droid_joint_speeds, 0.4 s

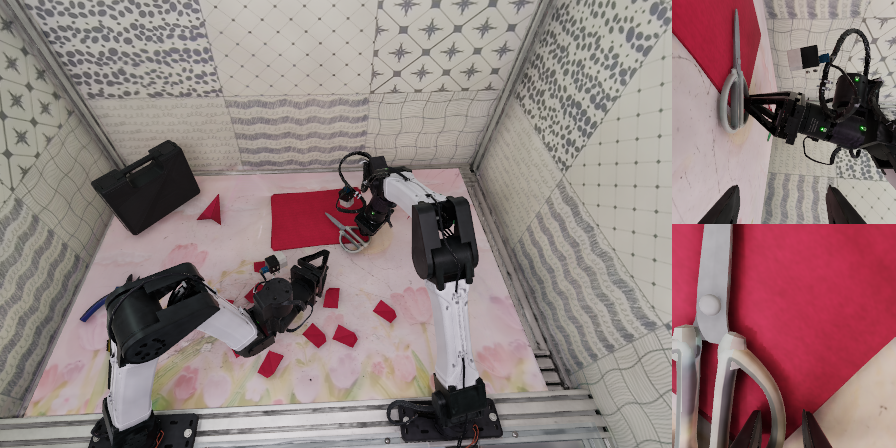R joints 12 132 107 -52 -8 -36, 480 -185 17, 16 19 -97, 74 -67 -1, 26. L joints -55 118 41 71 -21 -91, 327 -61 97, 82 -56 -11, 9 -6 99, 55. Camera -106 -68 794, 62 -3 -79, -5 -100 0

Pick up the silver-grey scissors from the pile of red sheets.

[0.00, 0.00, -0.01, 0.02, -0.01, 0.00, 1.00, 0.00, 0.00, 0.00, 0.00, 0.00, 0.00, 0.41]
